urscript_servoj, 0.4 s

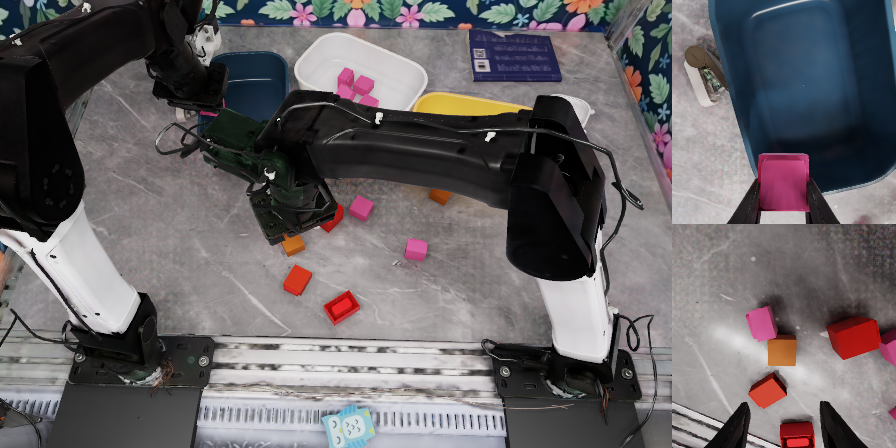R joints 68 120 103 -65 6 39, 184 93 99, 13 9 -99, 48 -88 -1, 51. L joints -8 100 79 -50 0 0, 395 248 125, 32 -4 -95, -14 -99 0, 31. Camera -133 20 693, 48 2 -88, 3 -100 0
servoj([1.1840, 2.1000, 1.8059, -1.1339, 0.1007, 0.6821]) # right
rq_move(119) # right
servoj([-0.1335, 1.7397, 1.3839, -0.8640, 0.0026, -0.0073]) # left
rq_move(172) # left

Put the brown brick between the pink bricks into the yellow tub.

servoj([1.1864, 2.1455, 1.7737, -1.0648, 0.1143, 0.6927]) # right
rq_move(117) # right
rq_move(206) # left
